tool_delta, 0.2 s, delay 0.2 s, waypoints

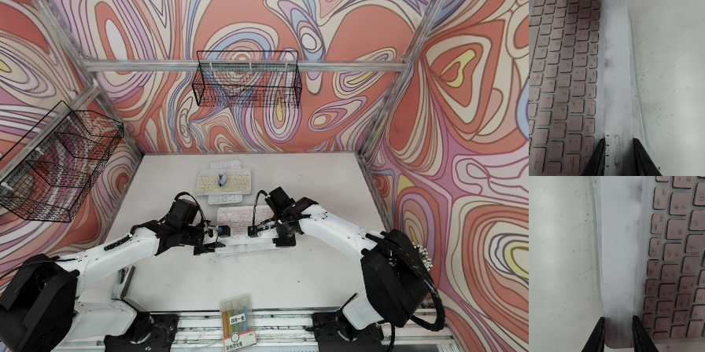R 45 719 306, -20 97 12, -7 -14 99, 26. L -147 718 293, 65 75 16, 7 16 -98, 26. Camera 797, 0 78 63, 100 0 0

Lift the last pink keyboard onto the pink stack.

R500479547506498503493 L463517526494499495493
